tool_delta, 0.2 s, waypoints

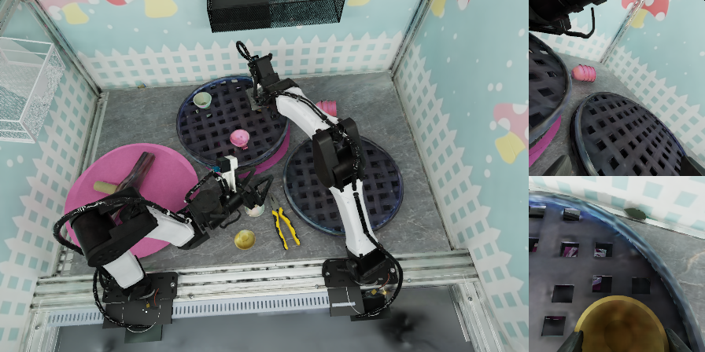R -28 775 699, -18 73 66, 94 -6 33, 58. L -28 749 390, 71 1 71, 61 -52 -60, 79. Camera 899, -2 89 46, 100 2 0

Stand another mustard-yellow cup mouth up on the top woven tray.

R497503505499501503492 L500500500500500500501
